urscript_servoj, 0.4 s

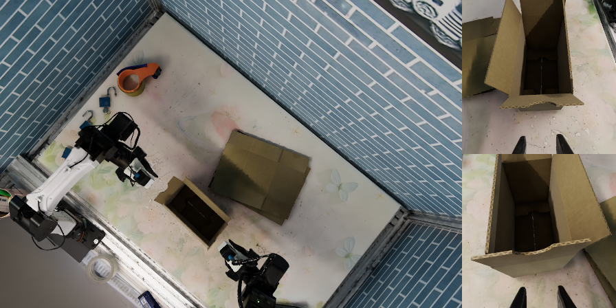R joints 8 85 64 -50 -49 -66, 290 -141 171, 11 78 -62, 99 -14 -1, 23. L joints 0 100 87 -79 52 93, 309 171 208, -3 -79 -62, -100 4 -1, 25. Camera 445 -27 1355, 6 5 -100, 62 -79 0
servoj([0.1349, 1.4908, 1.1130, -0.8685, -0.8545, -1.1493]) # right
rq_move(191) # right
servoj([-0.0010, 1.7385, 1.5229, -1.3873, 0.9099, 1.6218]) # left
rq_move(187) # left

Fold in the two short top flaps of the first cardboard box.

rq_move(189) # right
servoj([-0.1438, 1.5785, 1.4350, -1.1799, 0.7508, 1.3471]) # left
rq_move(72) # left
